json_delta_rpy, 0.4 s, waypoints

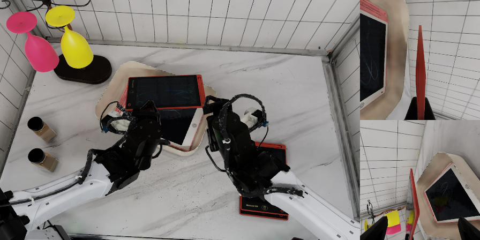R 351 -80 215, 83 25 -50, -45 -23 -86, 88. L 373 87 201, 95 -3 -31, 31 3 95, 5. Camera 14 -3 877, 43 1 -90, 5 -100 1

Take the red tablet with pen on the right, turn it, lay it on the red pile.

{"right": {"position": {"x": 4.5, "y": 35.2, "z": 2.2}, "rotation": {"roll": 7.5, "pitch": -9.4, "yaw": -9.5}}, "left": {"position": {"x": 0.6, "y": 7.3, "z": -6.4}, "rotation": {"roll": 0.3, "pitch": 0.6, "yaw": 3.2}, "grip": 0.00}}
